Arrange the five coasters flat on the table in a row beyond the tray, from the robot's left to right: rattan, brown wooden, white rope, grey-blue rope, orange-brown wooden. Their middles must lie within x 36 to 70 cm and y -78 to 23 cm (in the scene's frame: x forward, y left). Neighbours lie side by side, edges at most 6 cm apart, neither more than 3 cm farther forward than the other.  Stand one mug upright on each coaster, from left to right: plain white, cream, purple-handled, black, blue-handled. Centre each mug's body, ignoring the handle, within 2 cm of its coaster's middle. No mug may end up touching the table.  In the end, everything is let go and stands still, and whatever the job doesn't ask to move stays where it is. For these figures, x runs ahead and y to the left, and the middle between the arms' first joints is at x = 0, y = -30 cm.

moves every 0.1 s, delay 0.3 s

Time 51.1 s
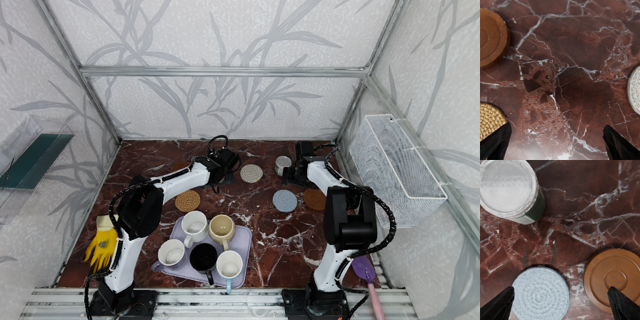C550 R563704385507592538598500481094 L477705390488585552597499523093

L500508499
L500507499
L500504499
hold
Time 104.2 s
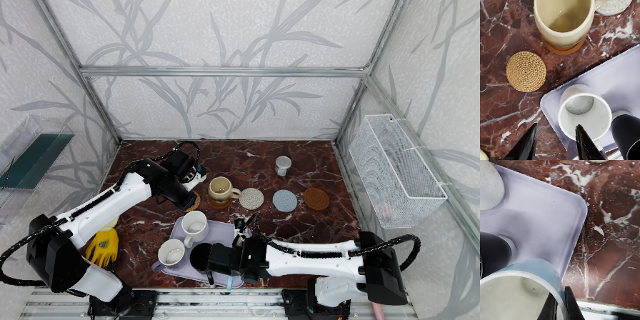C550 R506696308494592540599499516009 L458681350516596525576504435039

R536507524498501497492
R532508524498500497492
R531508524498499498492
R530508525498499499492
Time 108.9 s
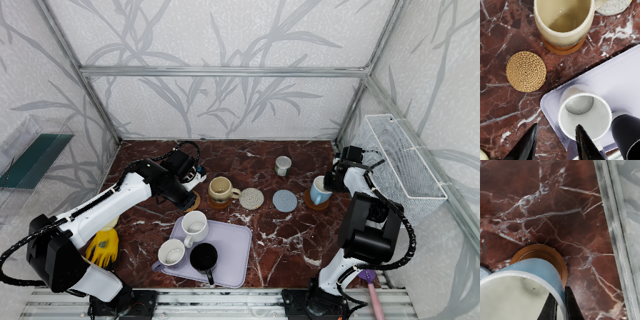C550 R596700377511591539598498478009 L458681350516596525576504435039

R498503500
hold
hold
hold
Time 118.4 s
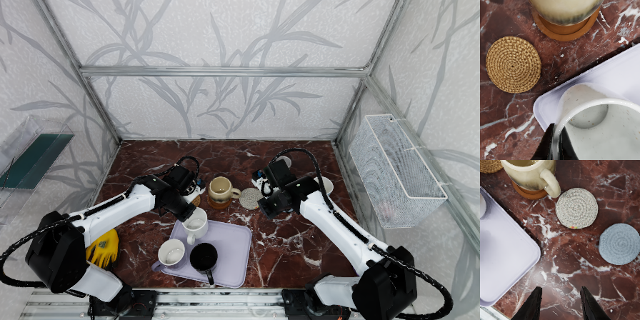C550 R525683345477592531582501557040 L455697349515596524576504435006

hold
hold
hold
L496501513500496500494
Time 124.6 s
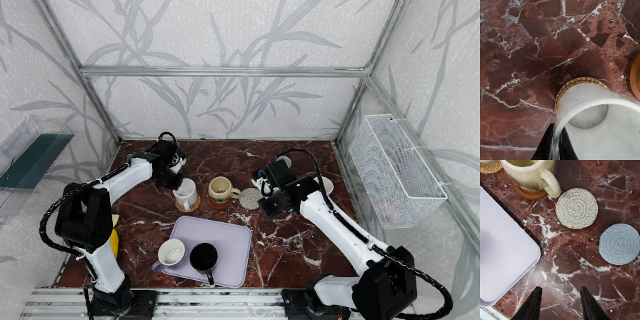C550 R525683344477592531582501558040 L438701379507595529594504465012

R471500477496505499500 L505468514509500498500
R472502477495506498500 L505453514508500498500
R474504477494506497500 L506441507508503497500
R476505478494506497500 L506434499509506496500
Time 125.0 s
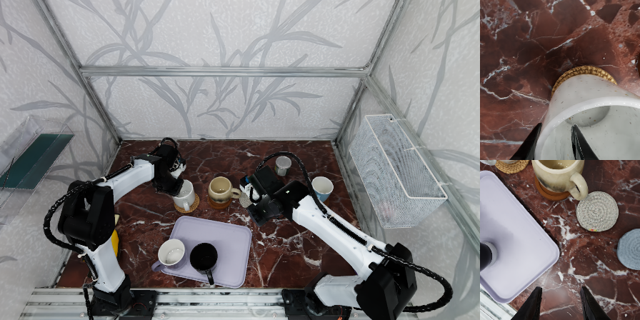C550 R511681336473592529579503562040 L436705375505598521594503465031

R486505485496507497500 L505448493507506497500
R484505485496506497500 L506462480506511496508
R481505483496506496500 L508474472506517495508
R474504479496505496500 L510480462506521494505
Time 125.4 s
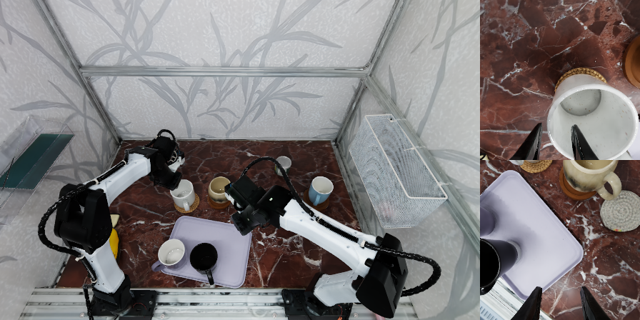C550 R502681329473593525579506562040 L436693375506597524592504462031

R472505477496505497500 L512481460506524493500
R474506478496505496500 L514481462507525493500
R474507479496506496500 L514482463507525492500
R477517485497506496500 L514484461506525492500
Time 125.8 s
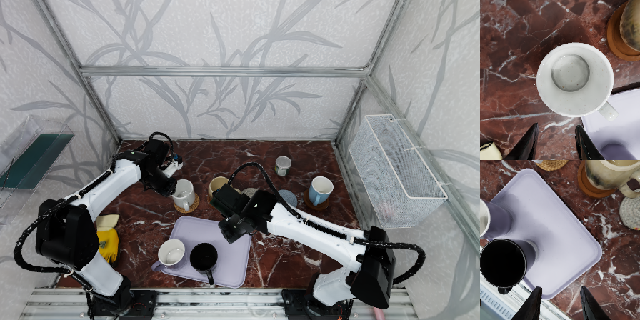C550 R492681322473594522579508561040 L436689363511597523585502448039

R481527491497506496500 L514484461506525492500
R489530499498505496500 L514484463506525492500
R493527504500504497500 L513485466506523493500
R498523504501503497500 L512487472505519493500
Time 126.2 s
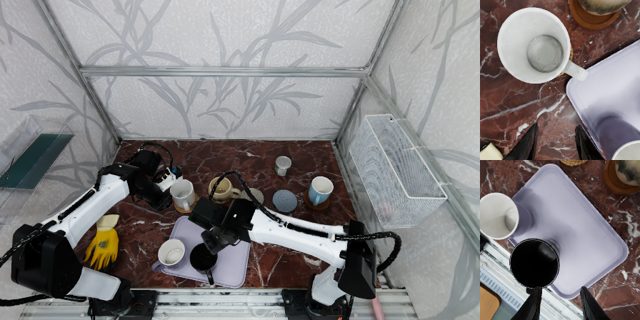C550 R482684315475595519580509560040 L437687348522595521570500428039

R501518503501503497500 L512488477505516494500
R503515503500502496500 L511489482504514494500
R505514502500502496500 L510490485504512494500
R506514502500502495500 L509490488504510494500
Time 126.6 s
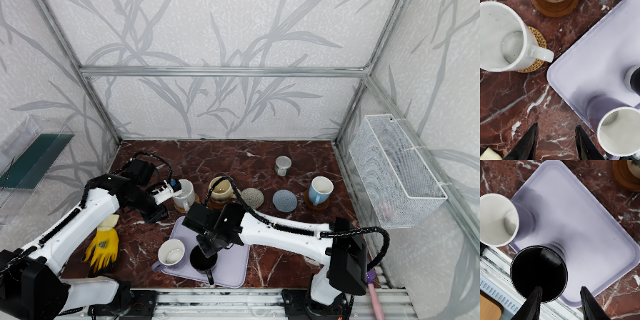C550 R480687316474595519581510558040 L438685339527595518556499417039

R506513502500502495500 L509490489504508494500
R507513502500502495500 L509490491504507494500
R506512501500501496500 L509490492504507494500
R505508501500501497500 L509490492504507494500
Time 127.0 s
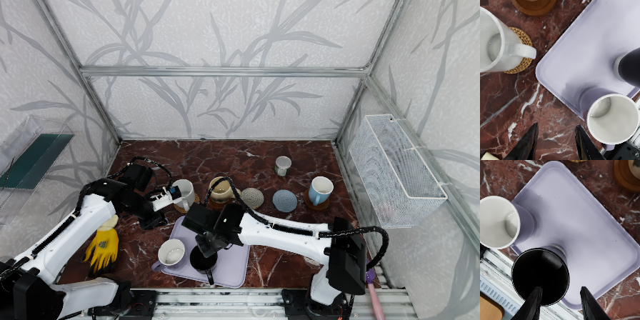C550 R479687316474595519581510558040 L439685335530594515550499413039

R502503501 L509491493504506495500
L509491496504505495500
L509491498504503495500
L508491500503502495500
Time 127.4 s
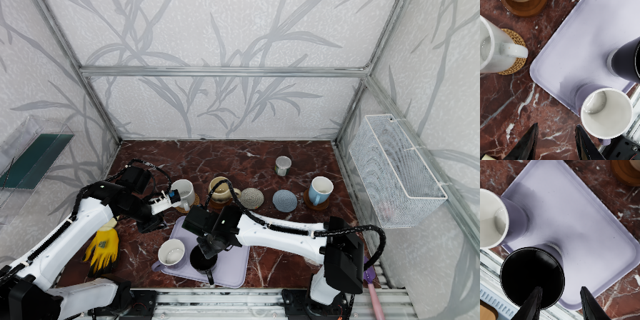C550 R481691316478596519582507557040 L439684332531594514545498411039

L508491501503502495500
L508491501504502495500
L508491502504502495500
L507492503504501495500
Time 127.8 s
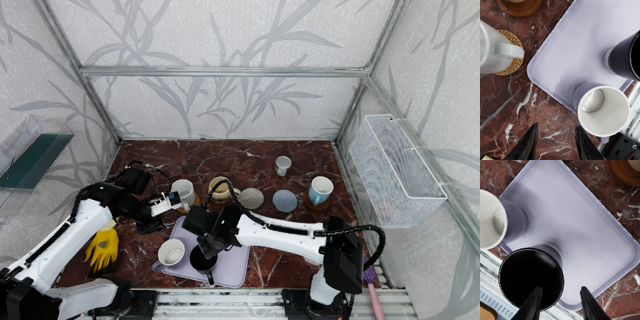C550 R481691316478596520582507557040 L439684331532594513544498410039

L506494503503501496500
L504496504502500498500
L502498503
L501498503
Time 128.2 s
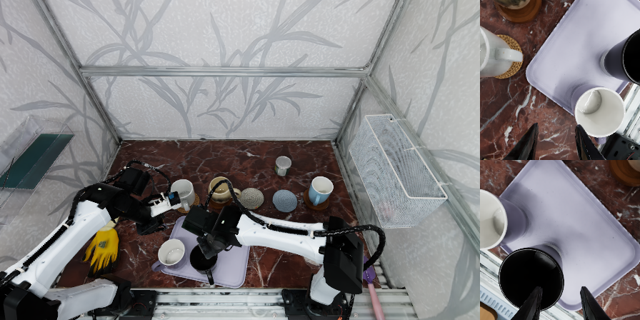C550 R481691316478596520582507557040 L441683331535592515543498410039

L500499502
hold
hold
hold
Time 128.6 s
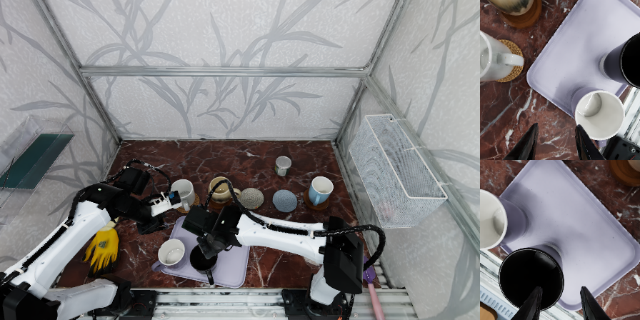C550 R481691316478596520582507557040 L441682331536592516543499409039

R494512503501500502500
R489524505501500504500
R490535503
R493538501501499501500
R495528499
R497519499501499501500
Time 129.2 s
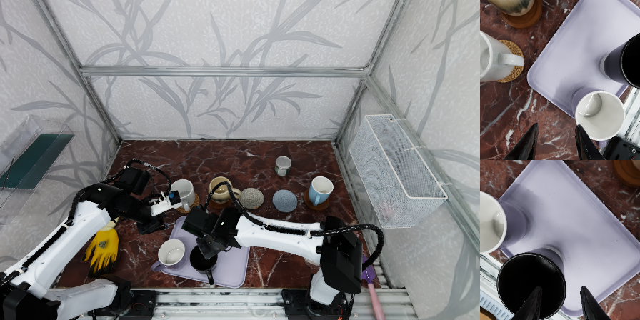C550 R480696316477595520582508557040 L441682332536592516543499410039

R499510500500500501460
R500505499500500500460
R501504498500500500483
R503504498500499499493
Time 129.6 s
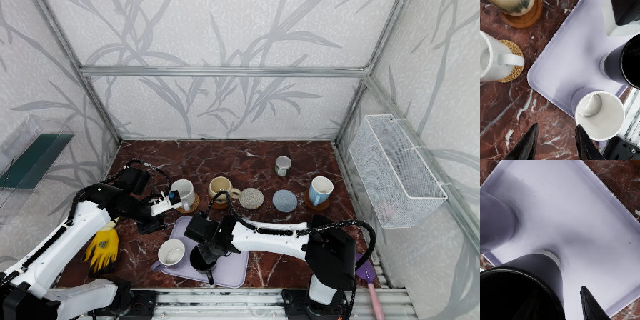C550 R480704316478595520582507557018 L441682332536592516543499410039

R506490501500500499493
R509477505500500499493
R509474505
R505472505
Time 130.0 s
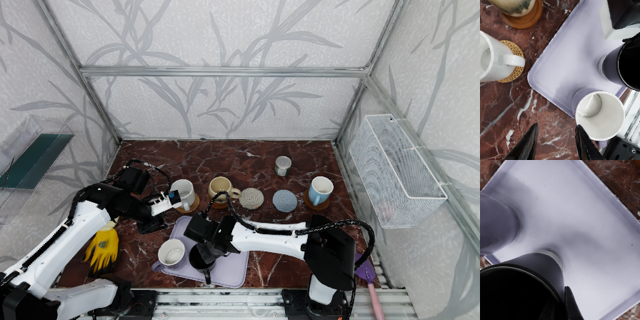C550 R480704316478595520582507557008 L441682332536592516543499410039

R499474505501499504493
R495476504502499505493
R494478504502499506493
R493478504502499506493
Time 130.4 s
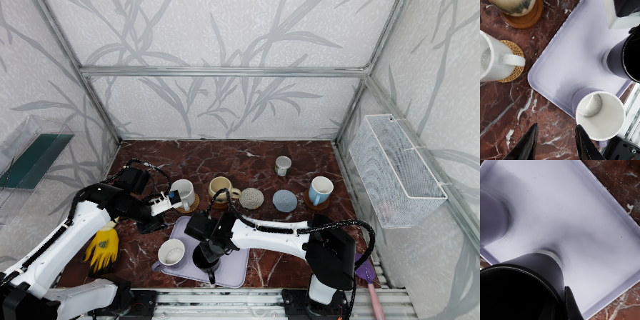C550 R483702317483597518583504556008 L441682332536592516543499410039

R492479504502499507493
R492479504502499507493
R493481503502499507493
R494486502502499505493
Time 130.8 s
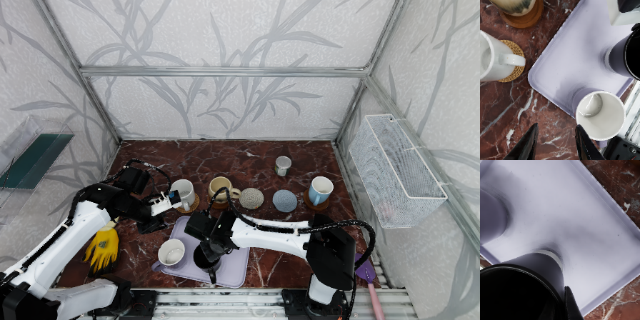C550 R483701317483597518582504557008 L441682332536592516543499410039

R496493500501499503493
R497499500
R499502499
R499502499
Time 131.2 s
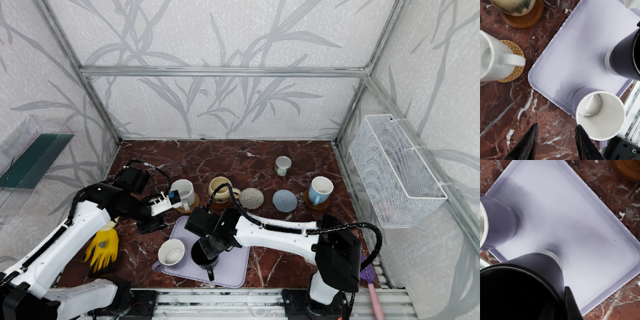C550 R482696318478596520582506557008 L441682332536592516543499410039

R499502499
R499502499
R499502500
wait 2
R500502499
R501502499
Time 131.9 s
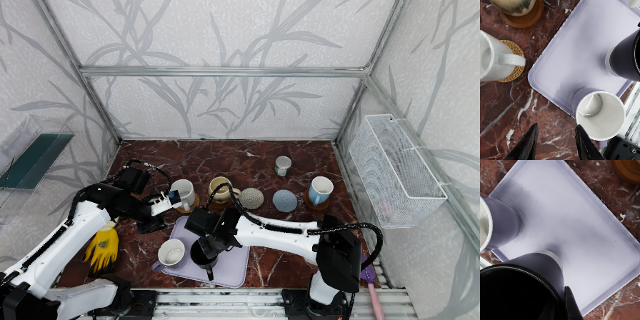C550 R481696318478595520581507558008 L441682332536592516543499410039

R501502499
R513503505499502499493
R526505511498504499493
R535504518498505499493
R539500523499506500493
R535497523499505501493
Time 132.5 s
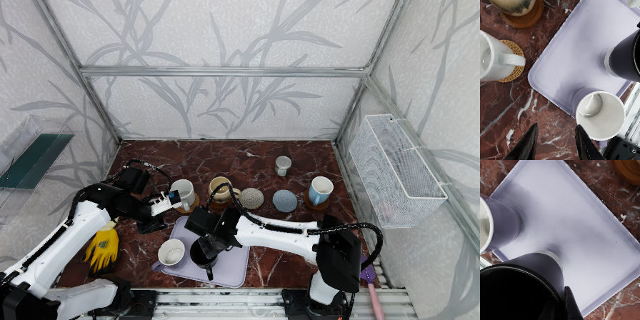C550 R485698320479596519583507555008 L441682332536592516543499410039

R534498522499504501493
R534499522499503500493
R534500521499503500493
R534500521500503500493
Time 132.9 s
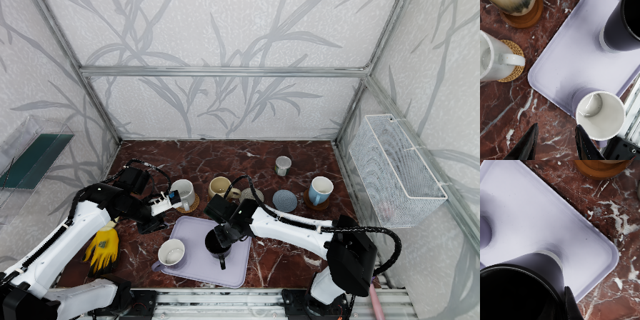C550 R497697329480596521588508547008 L441682332536592516543499410039

R535501520500503500493
R534501520499502500493
R533501520499502500493
R532500521499502501493
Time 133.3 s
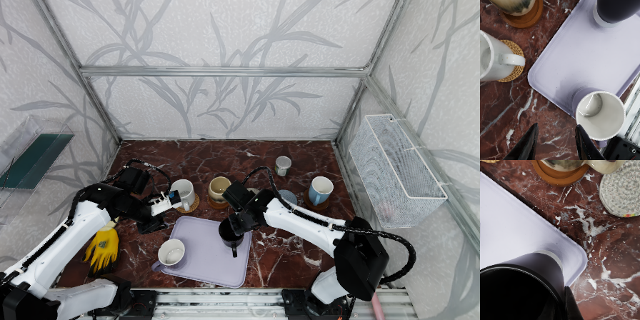C550 R507697336482596522591508542008 L441682332536592516543499410039

R532500520499502501493
R531501521499502501493
R530501523499502501493
R529500525499502501493
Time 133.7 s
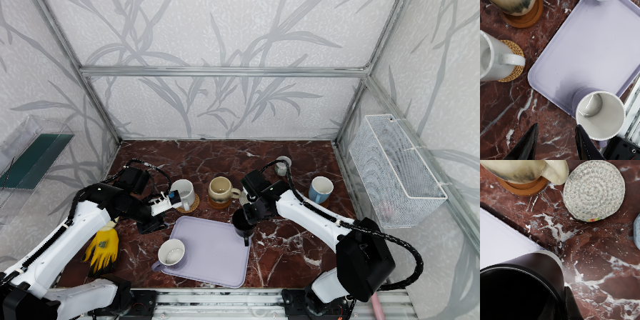C550 R518697345483596523593508535008 L441682332536592516543499410039

R528500527499502501493
R528500528499502501493
R528500527499502501493
R529501526499502501493
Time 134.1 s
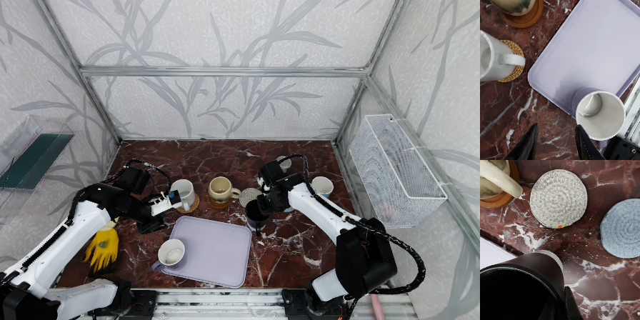C550 R531697355485596525596508528008 L441682332536592516543499410039

R529502525499502502493
R529503525498502502493
R529503525498502502493
R528503526498503502493
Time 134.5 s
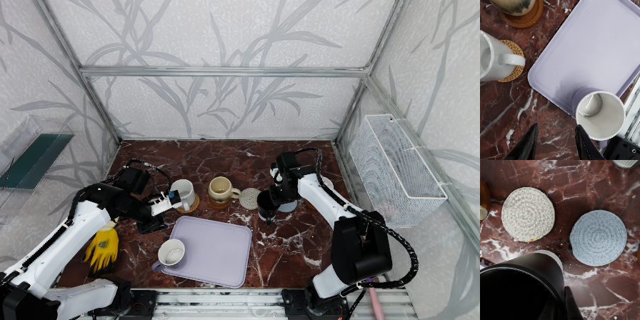C550 R541697362487596526597507522008 L441682332536592516543499410039

R527504523498503502493
R517504514497501502493
R513507512498500502493
R510508511498500503493
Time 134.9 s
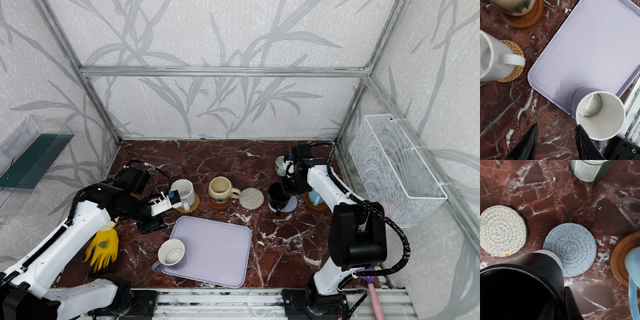C550 R552697371489595528598507516008 L441682332536592516543499410039

R510509512499500503493
R510508513
R505509508
R500509504499499502493
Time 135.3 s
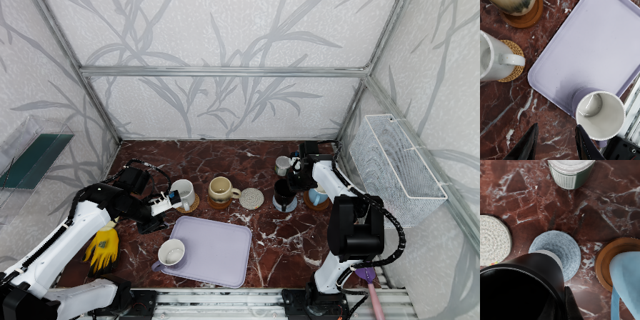C550 R558699375489596527599507514008 L441682332536592516543499410039

R498511501498499503493
R498514498497500503493
R498517496496500503493
R499513495497500502493
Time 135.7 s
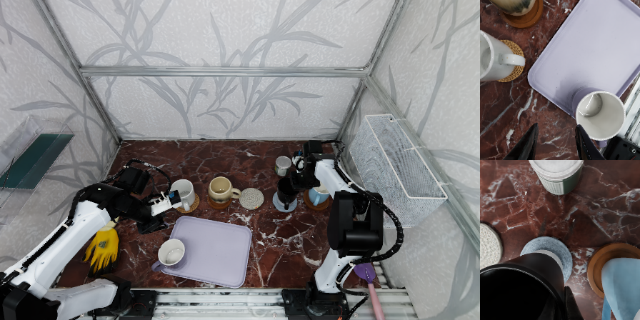C550 R560700377490595529599506513008 L441682332536592516543499410039

R500509496497500501493
R500507496497500501493
R500507496
R500507496
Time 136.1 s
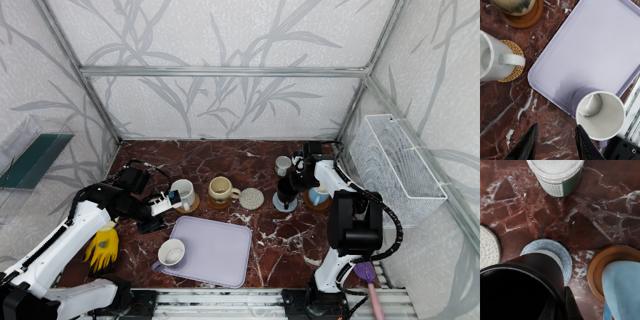C550 R560701378490595530599506513008 L441682332536592516543499410039

R500507496
R500507496
R500507496
R500507496
R499507496
R499506496
R498504497
R498503497
R498503497
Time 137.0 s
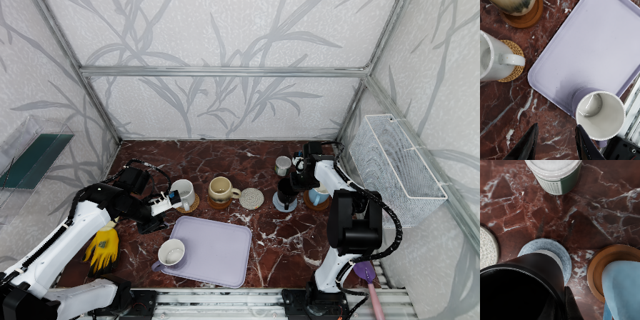C550 R560702378490595529599507513008 L441682332536592516543499410039

R499503497
R499502497
R499502497
R500502498
R500502498
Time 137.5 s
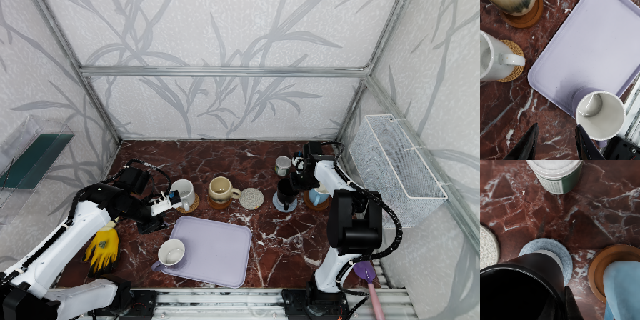C550 R560702377489595529599508513008 L441682332536592516543499410039

R500502498
R500502498
R500502498
R500502498
R500502498
R500502498
R500502498499500500525 L503502492502503497500
R500502498499500500525 L506504485503505494500
R500501498499500500519 L509509476504507490500
L513514472505509488500
R503483502 L514521482504508489500
R504468503 L515525492503507491500
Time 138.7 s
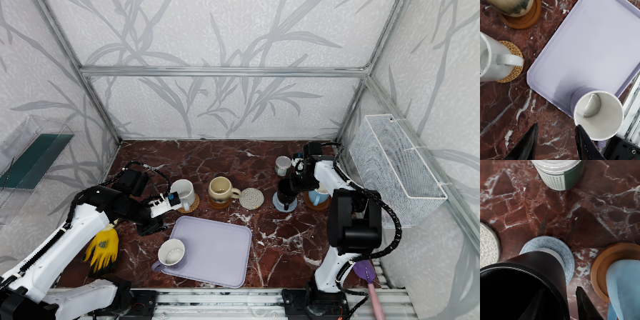C550 R560703376488596526599509513032 L442683328539591517541499409039

R506454502503500499500 L513522503503504494500
R508444501505500498500 L511518506503503495500
R507454497504500499500 L509510507503502496500
R511461483505501498540 L507506505502501497500
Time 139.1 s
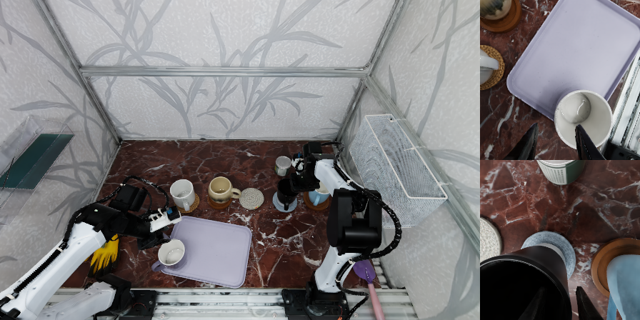C550 R560699376488596525599509513032 L444690323546588515536498407039

R514468473507501497540 L505504502501501497500
R518475464508501497540 L504504500
R518481465508500496523 L503504498
R515486476508500496513 L502505498
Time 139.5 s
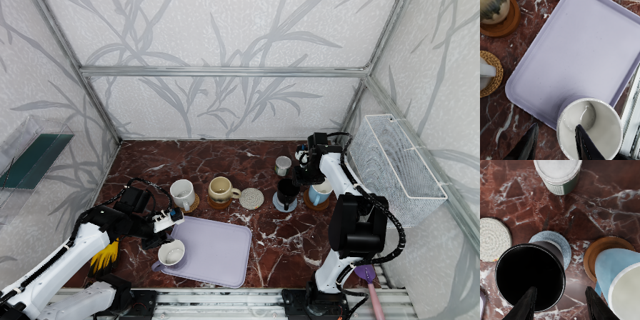C550 R562690373489596527599508513071 L446692325547586517535500406039

R512492483507500497500 L501504498
R511495488507500497500 L501502499
R511495490508500497500
R509493493509500497500
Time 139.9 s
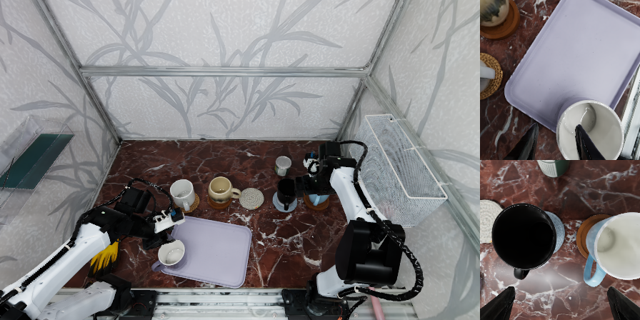C550 R566687362490595530599506513093 L446693324548586517534499406039

R508491497509500497500
R507491499508500498500
R507492500508500498500
R506493500508500498500
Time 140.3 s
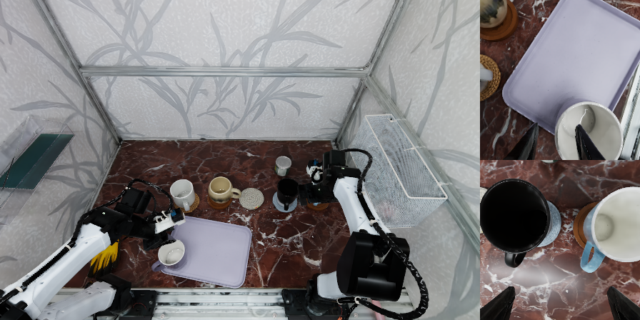C550 R568689356492595531599504513093 L447693325549585516534499406039

R506493499508500498500
R505491501508500498500
R505490504507500498500
R503490506506500499500
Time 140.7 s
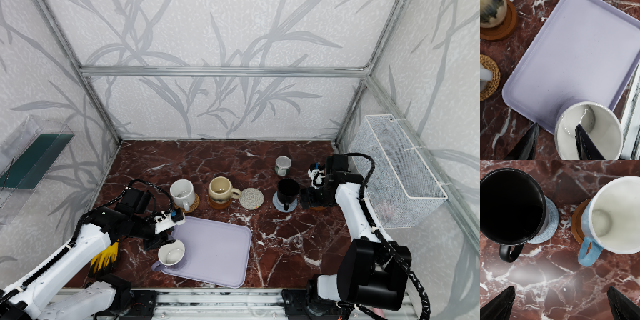C550 R570691354492594533599503514093 L447693324549585516534499406039

R503490506506501499500
R503490506506501499500
R503490506506501499500
R503491505505501499500
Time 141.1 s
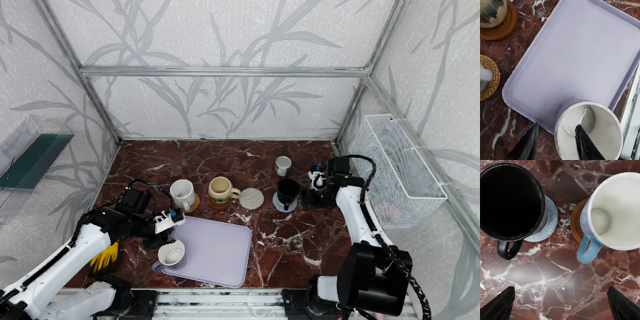C550 R570691353493594533599503514093 L447693324549585516534499406039

R502493503504501499500
R501497502
hold
hold
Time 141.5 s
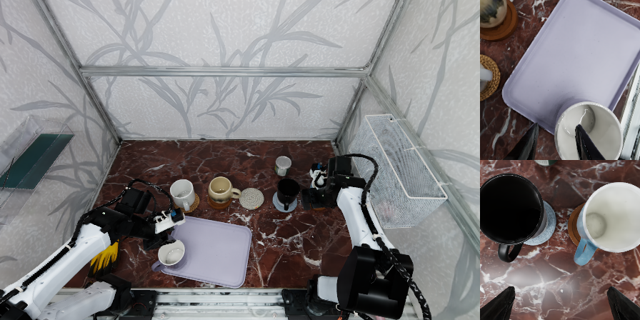C550 R571688355493592538599501514093 L447693324549585516534499406039

hold
hold
hold
hold
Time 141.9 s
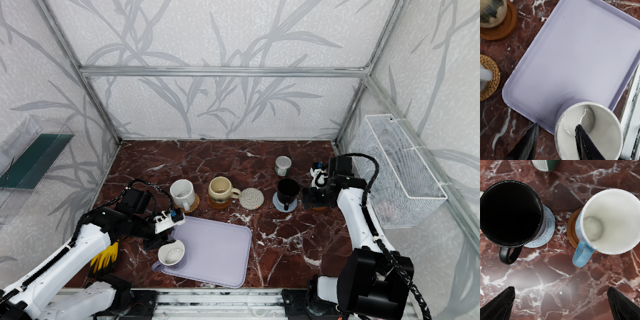C550 R571688355494592539599501514093 L447693324549585516534499406039

hold
L501513504502500500500
L503525509504500499500
L502533509504500499500
L503532512504500499500
L503523511504500499500
L503516509504500500500
L502507507503500500461
